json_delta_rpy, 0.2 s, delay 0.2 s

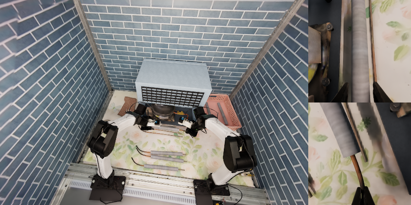R 327 -195 81, 13 33 -93, 89 -45 -3, 5. L 357 56 81, 13 -61 -78, -96 11 -25, 35. Camera -92 29 906, 64 3 -77, 4 -100 0

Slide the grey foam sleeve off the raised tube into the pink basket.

{"right": {"position": {"x": -0.2, "y": -0.3, "z": -0.2}, "rotation": {"roll": 0.0, "pitch": -0.1, "yaw": 0.2}, "grip": 0.00}, "left": {"position": {"x": -0.5, "y": 0.1, "z": 0.2}, "grip": 0.15}}
